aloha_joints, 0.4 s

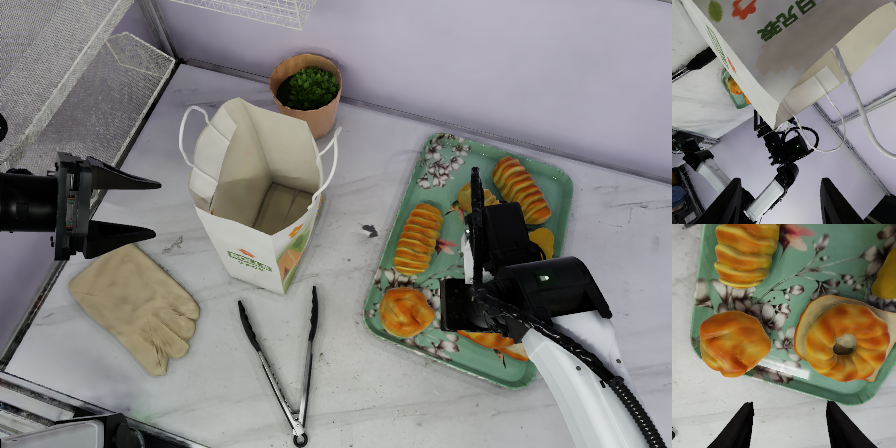R joints 25 106 94 -69 1 10, 340 -133 139, 15 5 -99, 27 -96 -1, 53. L joints 23 84 97 -91 56 -60, 288 278 324, 43 -72 -54, 81 5 58, 49. Camera 144 6 789, 38 12 -92, 30 -95 0
[0.408, 1.468, 1.698, -1.596, 0.986, -1.055, 0.53, 0.444, 1.843, 1.645, -1.211, 0.017, 0.179, 0.57]

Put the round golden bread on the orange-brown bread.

[0.408, 1.468, 1.698, -1.596, 0.986, -1.055, 0.54, 0.600, 1.988, 1.819, -1.315, 0.140, 1.025, 0.85]
